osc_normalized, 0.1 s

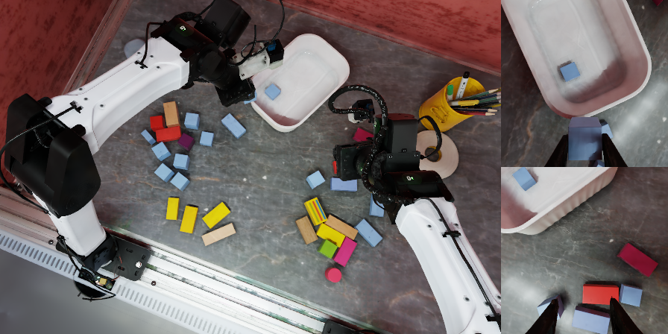R 381 -124 105, 42 28 -86, 49 -87 -4, 46. L 427 126 126, 26 -35 -90, -75 -66 4, 29. Camera 125 13 786, 21 7 -97, 35 -94 1

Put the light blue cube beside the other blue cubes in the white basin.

[-0.038, -0.072, -0.013, -0.004, 0.011, -0.055, -0.02, 0.027, -0.039, -0.009, 0.003, -0.004, 0.064, 0.60]
